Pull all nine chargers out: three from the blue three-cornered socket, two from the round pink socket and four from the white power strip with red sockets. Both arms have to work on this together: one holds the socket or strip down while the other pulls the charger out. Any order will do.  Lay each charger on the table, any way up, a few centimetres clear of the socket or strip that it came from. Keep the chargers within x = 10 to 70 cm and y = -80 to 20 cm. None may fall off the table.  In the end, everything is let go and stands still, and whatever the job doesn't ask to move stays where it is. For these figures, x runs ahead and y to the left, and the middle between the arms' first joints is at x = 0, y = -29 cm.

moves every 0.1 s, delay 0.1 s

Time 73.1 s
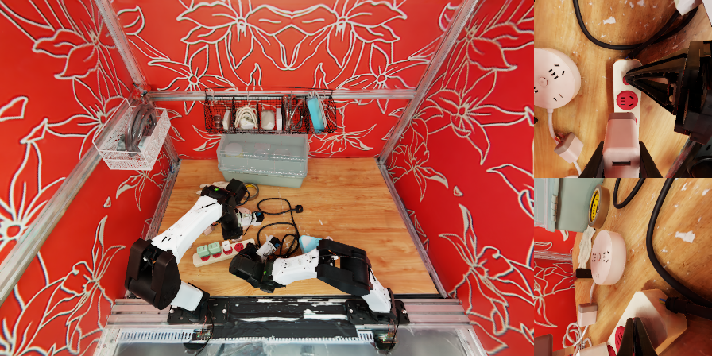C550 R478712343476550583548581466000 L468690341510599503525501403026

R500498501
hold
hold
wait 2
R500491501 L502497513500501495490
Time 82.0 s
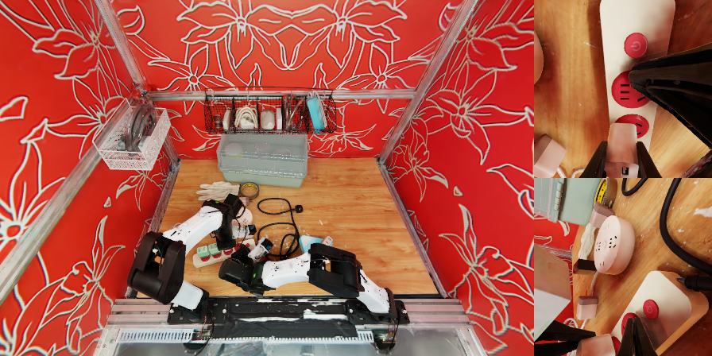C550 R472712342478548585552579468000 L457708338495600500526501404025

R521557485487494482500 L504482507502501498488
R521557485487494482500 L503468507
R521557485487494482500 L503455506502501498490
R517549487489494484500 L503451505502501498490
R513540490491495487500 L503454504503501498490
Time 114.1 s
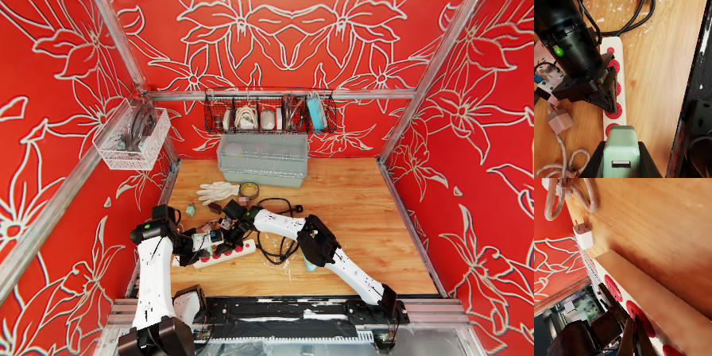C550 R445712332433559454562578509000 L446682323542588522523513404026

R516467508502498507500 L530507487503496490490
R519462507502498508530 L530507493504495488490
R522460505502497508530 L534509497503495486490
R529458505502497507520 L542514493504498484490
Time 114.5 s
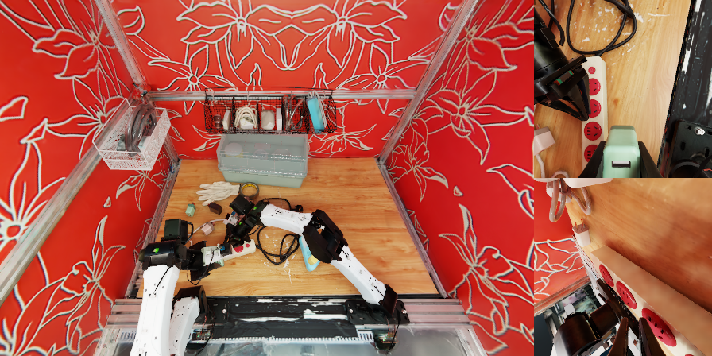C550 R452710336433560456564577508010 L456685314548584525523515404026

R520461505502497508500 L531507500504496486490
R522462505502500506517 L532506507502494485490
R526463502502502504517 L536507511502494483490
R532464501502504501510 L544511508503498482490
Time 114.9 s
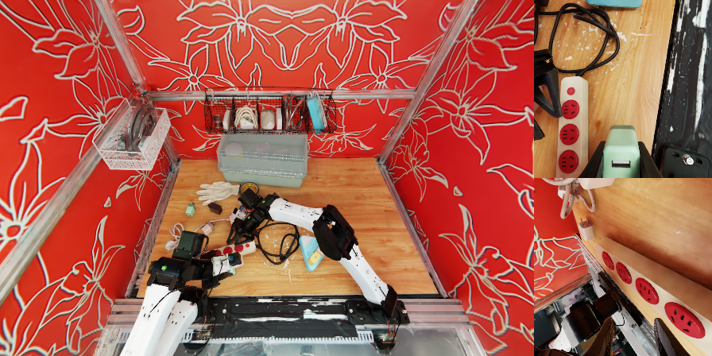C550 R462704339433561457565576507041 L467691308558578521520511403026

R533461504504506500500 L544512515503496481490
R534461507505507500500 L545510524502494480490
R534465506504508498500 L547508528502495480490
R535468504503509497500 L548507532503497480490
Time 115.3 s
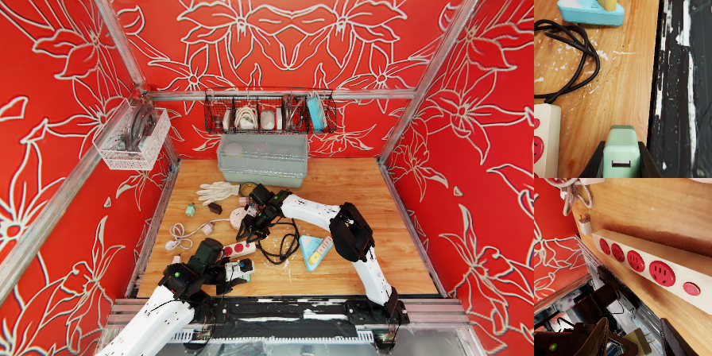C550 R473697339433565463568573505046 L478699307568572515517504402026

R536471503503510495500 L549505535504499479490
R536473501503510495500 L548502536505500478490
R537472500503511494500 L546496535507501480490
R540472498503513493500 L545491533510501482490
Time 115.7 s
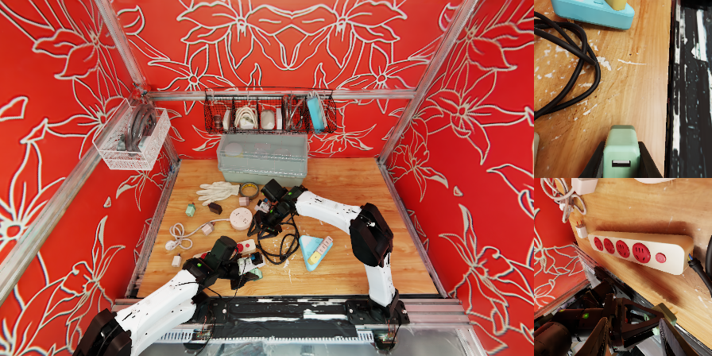C550 R483691340435570470573568500046 L487708312572569511520495402026

R534476498503511494500 L537487528512501485490
R535476497503513493500 L524493519510499489490
R537477496503514492500 L513497513508498492490
R532482495502512494500 L508499509506498493490
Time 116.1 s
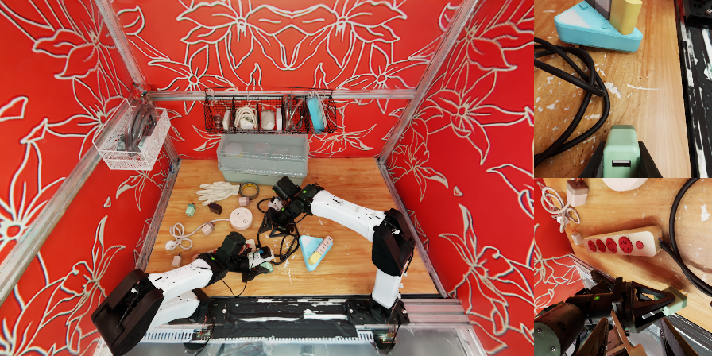C550 R495685340439577481579561493046 L497710318579561511517496401026

R534481494502513493500 L505500506505498495490
R537481493503514492500 L503502504504498496490
R530485494502512493500 L501502502503498497490
R533483491502513492500 L501501502502498498526
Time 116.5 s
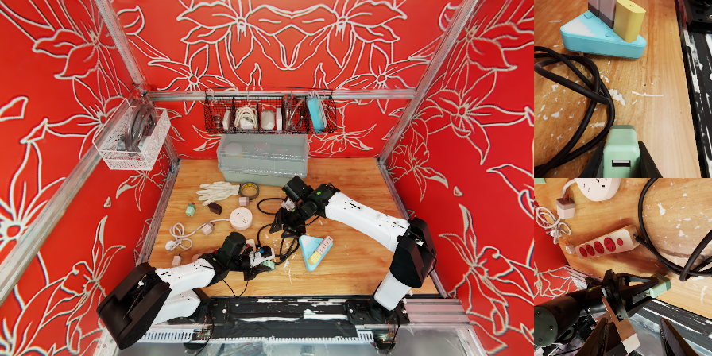C550 R505680338445583490583553484046 L498710320581557513517499401026

R536483490503515491500 L500500501502498499526
R530488491502513493500 L500500501502498499518
R533486487502513492500 L507491504496497501500
R535486486502515491500 L514481508490496503500
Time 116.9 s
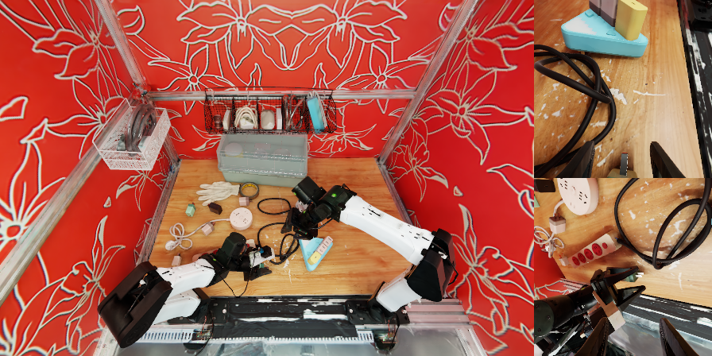C550 R515676336452588499585547475046 L498711320580558513518498402050

R529490487501512492500 L515479509491497502500
R532488484502513492500 L521482513488495503491
R534488481502514491500 L522493510483494507491
R529491483502512492500 L520497508484495506495
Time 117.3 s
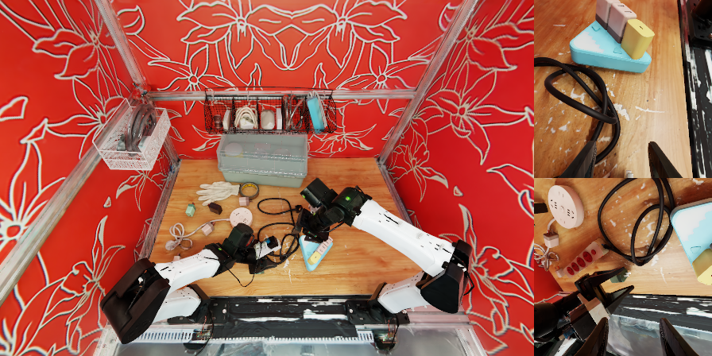C550 R523673333459591506585541466046 L503705323579561510519492402047

R532490480502513492500 L524492511484494505478
R535492478502514490500 L525493510483493506479
R530495481501512492500 L523495508485495505489
R528504484502514491500 L525493508484494506479
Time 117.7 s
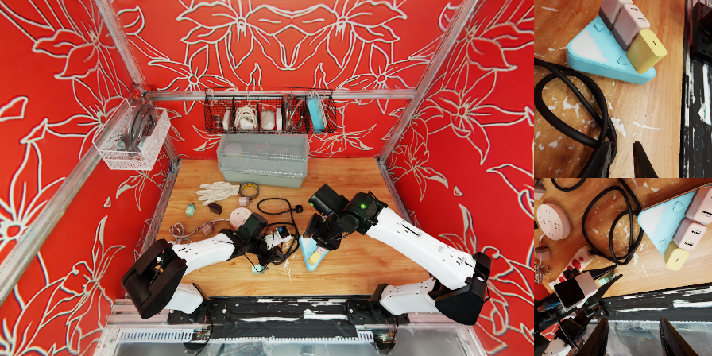C550 R533669327470594513584533456046 L511703327572569500525474407021

R526515486503517489500 L525493507481493507479
R518530491503517488500 L531490507479494508494
R510536498503517489500 L531489506479494507500
R504533505504515493500 L523492500481495506500
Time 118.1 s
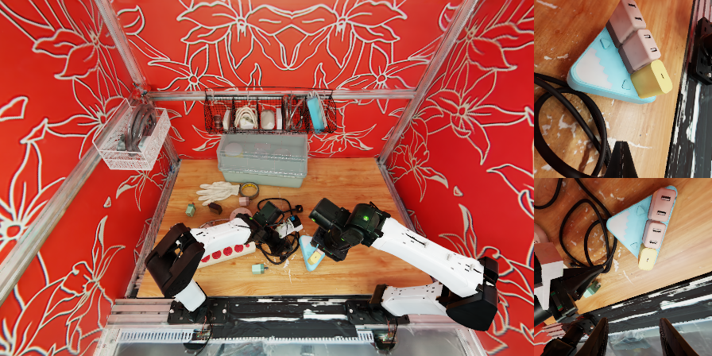C550 R538673322481597516582525448046 L519701331567574493531463413000

R497531509505513495500 L521493496482495506500
R494528510506511497500 L520493495483496506500
R492526510505510498500 L522493496484496505500
R493522508505508499500 L520493497486497503500
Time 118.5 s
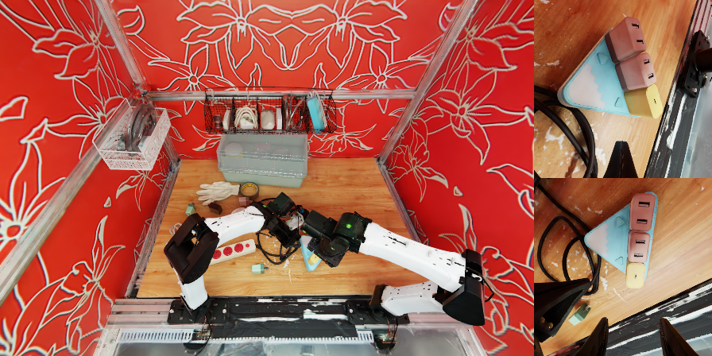C550 R540686323495598519576516438046 L527697334561577482539451422000

R494514507504506500500 L513497495490497502500
R495511505504504501500 L512499495491498502500
R496510504503503501500 L512500496492498502500
R497511503502502501500 L515501498492498501500
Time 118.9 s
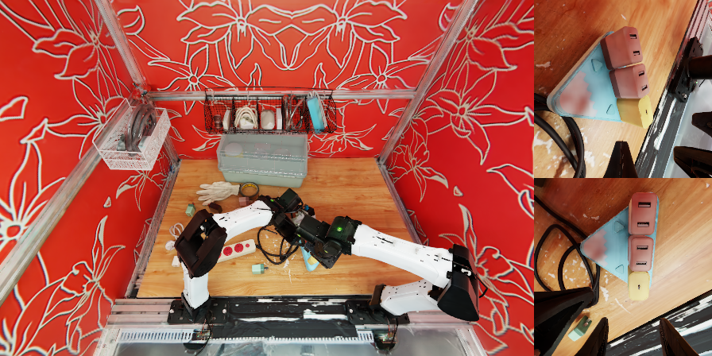C550 R539690324497598521573516434046 L530696334559577477543446428000

R497511502502502500500 L514501498493498500500
R496511502 L514501498493498500500
R497510502 L514500498493499500500
R497510502 L515500499494499500500
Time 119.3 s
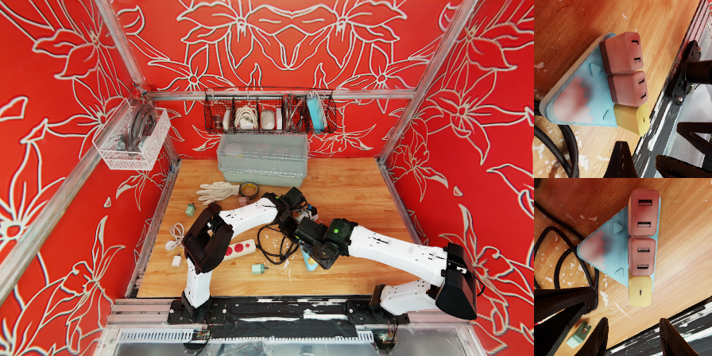C550 R539694325498597522572517433046 L533696334557577473546442433000

R498507502 L511500498495499499500
R498505502 L508501496497499499500
R499503501 L507500496
R499502501 L507500497
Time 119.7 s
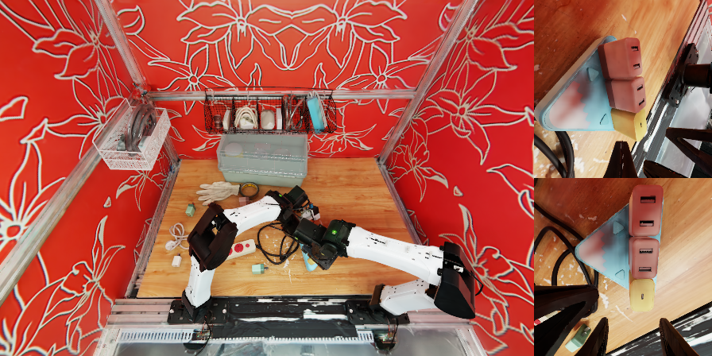C550 R538695325498597523572517433046 L535696335556577470548440435000

R500502500 L507500498
R500502500 L507500498
L507500499
L505501500
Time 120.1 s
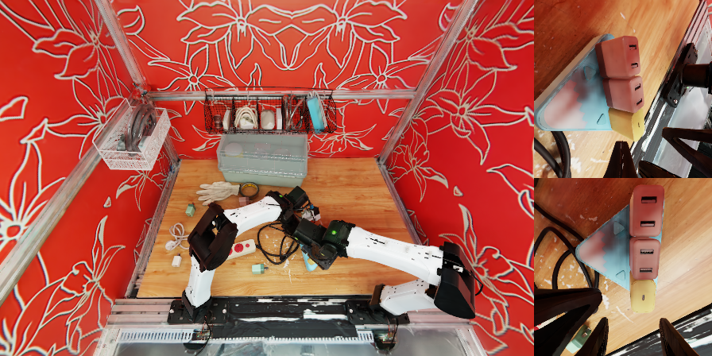C550 R538696325498597523572517433046 L535696334556577470548440436000

L503501501
L502501502
hold
hold
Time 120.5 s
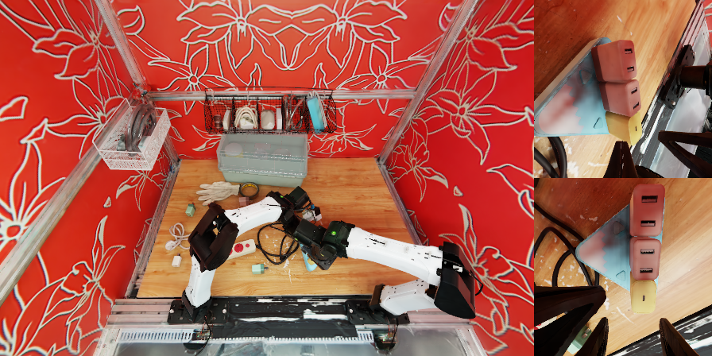C550 R538696325498597524572518433046 L537696334557576470547439436000

hold
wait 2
R506502499500501500500 L504503499500501500500
R512505498500502500500 L509506497
R511505499 L508512498
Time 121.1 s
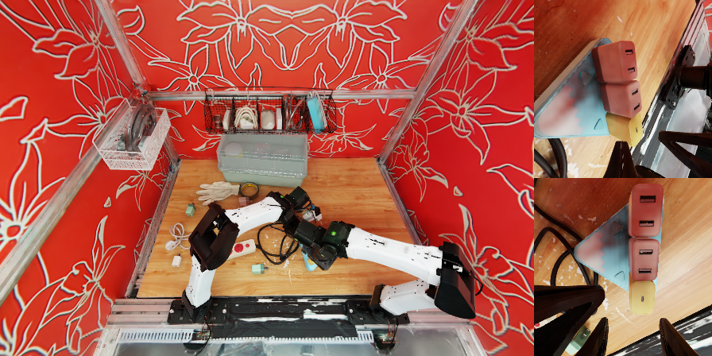C550 R539697325499597523572517433046 L537697334557576469547439436000

R506503501 L506515501
R499504504 L501520504
R499507505 L497526504
R498511506 L496527503
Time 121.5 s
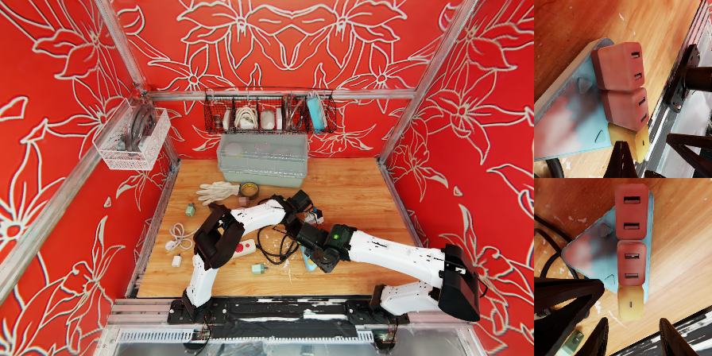C550 R541699324499597523572517433046 L539702333557576469546439436000

R498515506 L497523504
R497518506 L493522504501500503500
R497519507 L487524503500500506500
R496517507 L487519503500500506500
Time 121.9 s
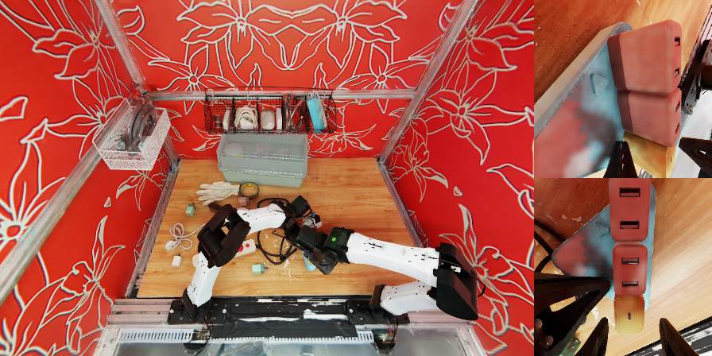C550 R540704324499597523572517432046 L538709332556576467547439437000

R496514507 L488515504501500505500
R497511507 L488515504502500505500
R497509506 L489515504502499505500
R498505505 L488515504502499506500
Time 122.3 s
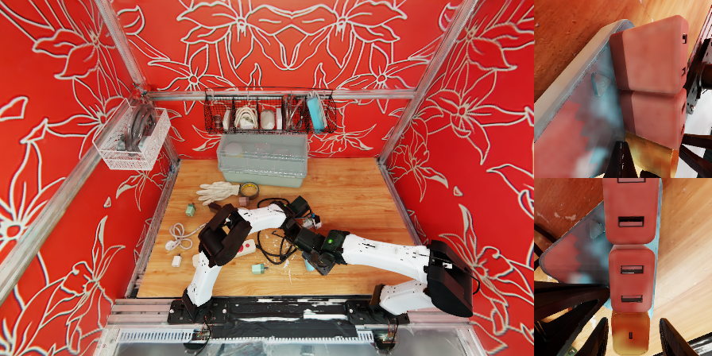C550 R540708325498597524571518432046 L538710332556576467547438437000

R499503504 L488515504502499506500
R501502504500501500466 L483522503501499510500
R501502503500501499466 L477530501501499514500
R502501503500501499482 L473535500500498516500
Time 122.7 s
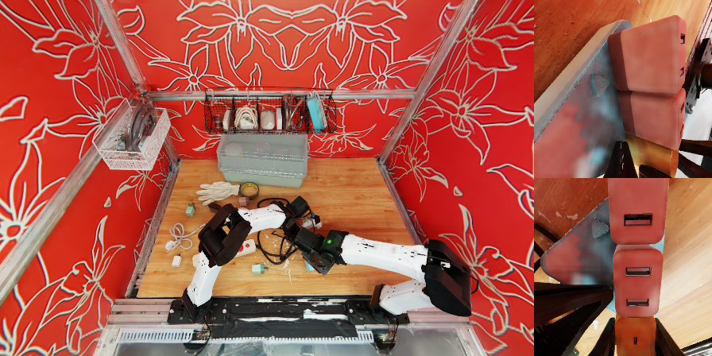C550 R539708325498597524571519432029 L538710332556575466546437437000

R502500503499501499487 L469540499500497519500
R502490504501501500487 L469540499500497519500
R501479505503501501487 L469539499500497519500
R503465503503500500490 L469539499500497519500
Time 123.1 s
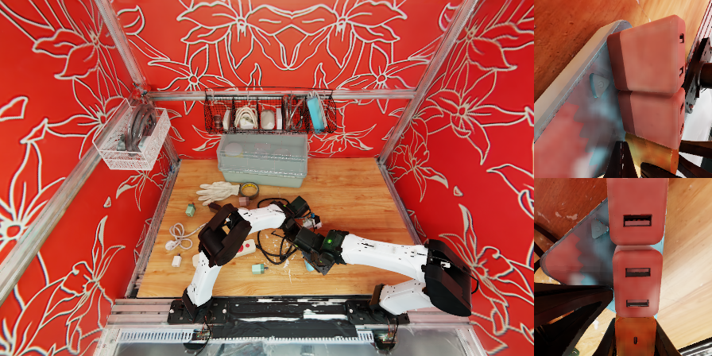C550 R539708325497597524571518432027 L538710332557575466545437437000

R505452501503500500490 L469539499500497519500
R505454502503501501490 L469539499500497520500
R506462500503501501490 L474533500501498517500
R511475495 L479527501501498514500
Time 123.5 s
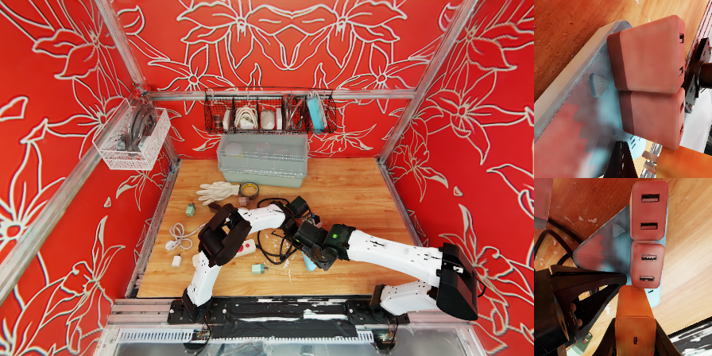C550 R538698326495596526570522432027 L538710332557575466545437437000

R510483493498500497490 L484520503502498510500
R507484495 L488514503502498508500
R504486497 L491510504502499506500
R502487497 L493507505502499505500
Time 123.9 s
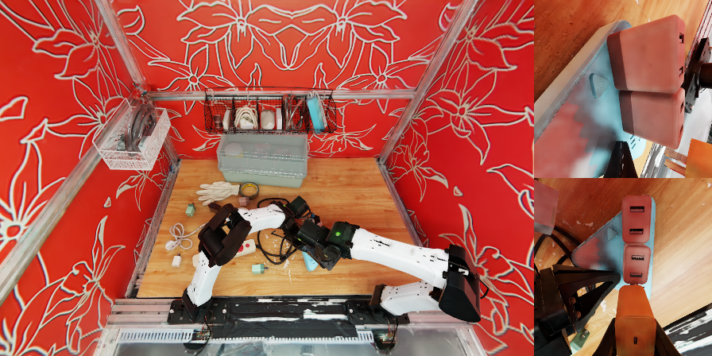C550 R541696325499597524571518432027 L538710332557575466545437437000

R501487498 L494505505502499504500
R500487499 L495503505502499503500
R499487499501500502490 L496500505502499502500
R499487499 L497497505502499502500
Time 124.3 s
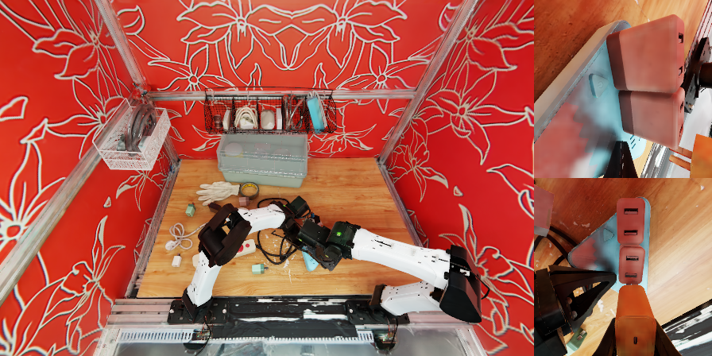C550 R542695324500597524571517432027 L538710332557575466544437436000

R498488499 L498495506502499501500
R499488499500500502490 L499492506
R499490499 L500492506503499500500
R499494499 L500492506
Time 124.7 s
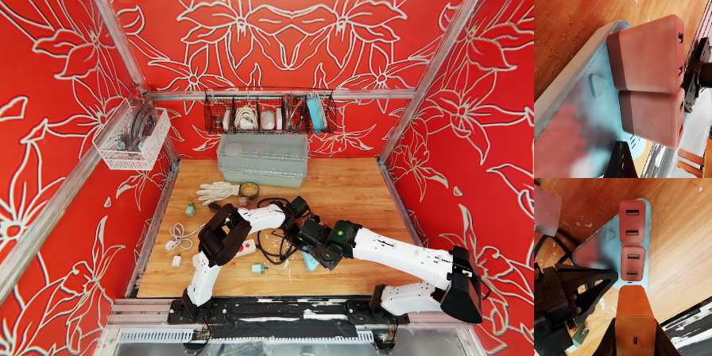C550 R542693324499597524571517432027 L538710332557575466544437436000

R500498498 L500492506
R500501498 L500492506
L500492506
L500492506
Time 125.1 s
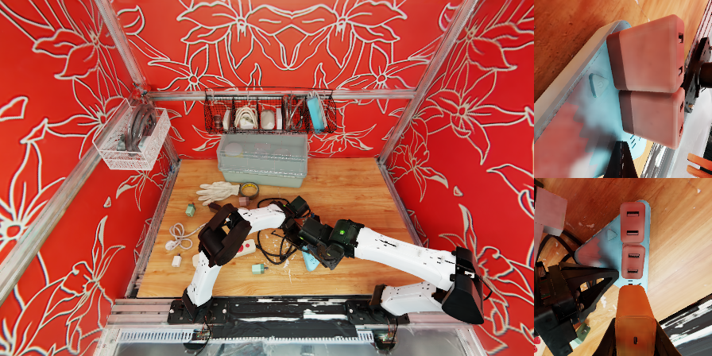C550 R542692324499597524571518432027 L538710332557575466544437436000

L500492505
L500493504
L501493502
L502493501
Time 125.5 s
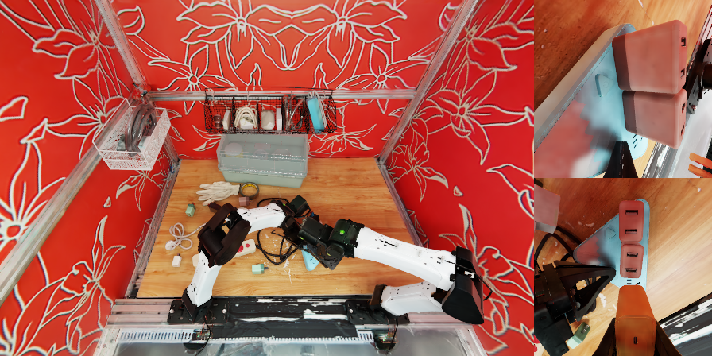C550 R542692324499597524571518432027 L537710334556576468546439436000

L503494499
L503495498
L503495498
L503495498
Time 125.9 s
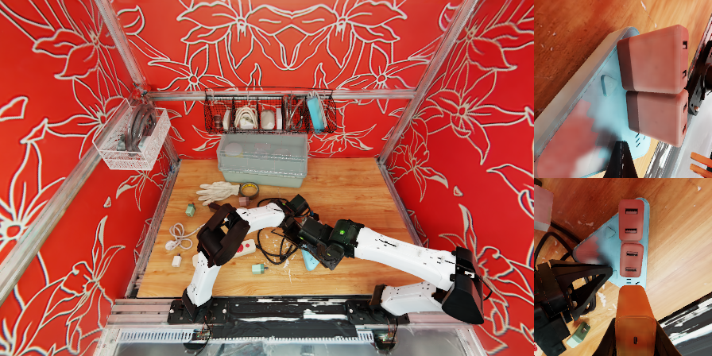C550 R542692324499597523571518432027 L537709335556577470547440435000

L503495498
L503495498
L503495498
L503496498
L503496498
L503497498
L502498498
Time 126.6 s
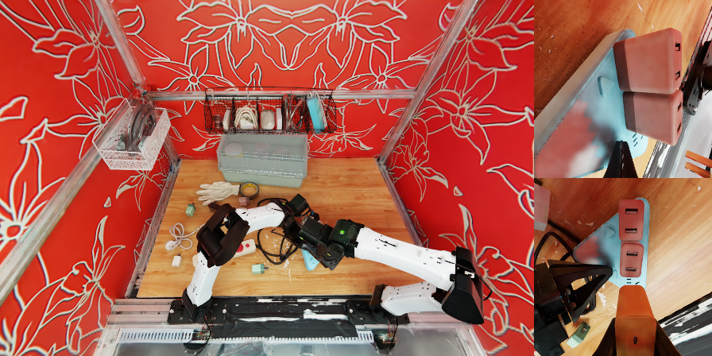C550 R542692324498597523571518432027 L537709335557576469546440435000

L501499498
hold
hold
hold
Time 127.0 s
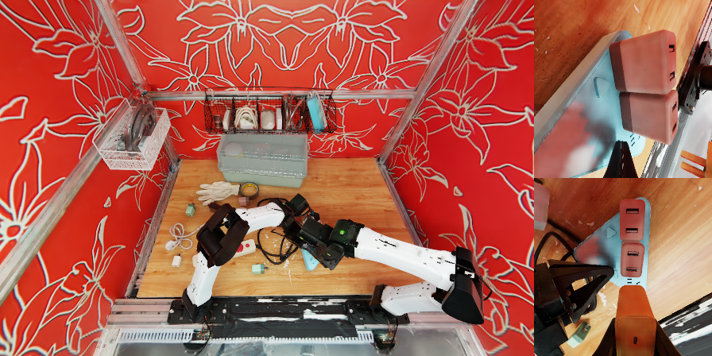C550 R541692324498597524571518432027 L538708334557576469545439435000

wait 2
R507490499504499495490 L500493500
R513481498508499490490 L500484500
R526482499513499484490 L501486501
R536487499516499481490 L502491503
R548501501518500477490 L504501505499498501500
R554512503519500475490 L506507508498497501500
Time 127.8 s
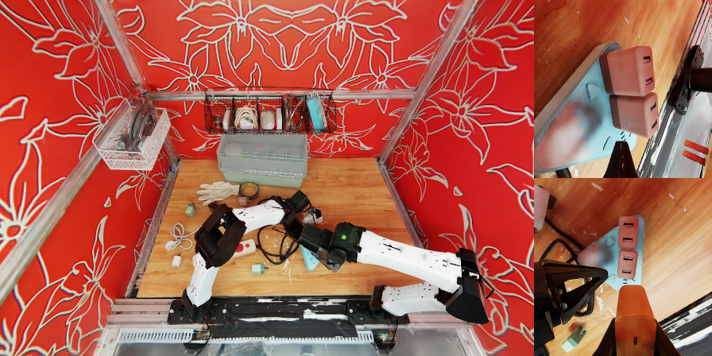C550 R546688323507594534574518435027 L539703335559575470544439434000

R554520506519500474490 L509509511497496501500
R550520510520499475490 L511512513496495501500
R544520515521498477490 L508517511496495502500
R539520519522498480490 L504520509496495502500
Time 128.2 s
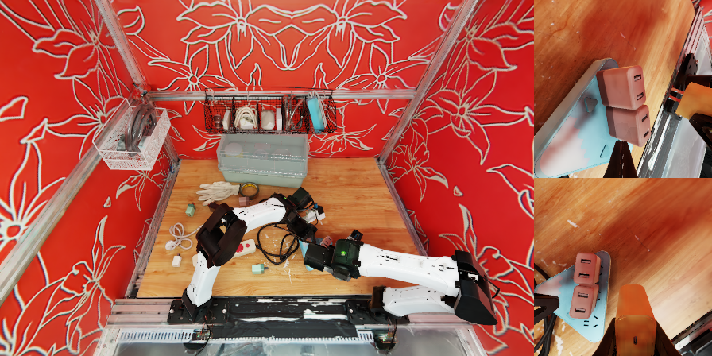C550 R561696322529584546578507438027 L542701338561574471544439434000

R526512517518498486490 L502519508496496502500
R521514519517498487490 L501517507497497502500
R520519521517497486490 L500517505497498503500
R521521518515497486490 L500516505497498502500
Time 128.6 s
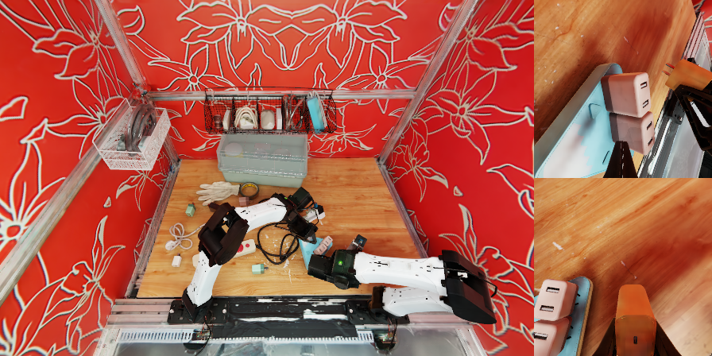C550 R570703325539571558580505440027 L543702339561574472545438436000

R518522518514497486490 L500515504497498502500
R513521520515497488490 L500516504497498503500
R509520516512497490490 L499514503498498503500
R505515511509497494490 L500508502
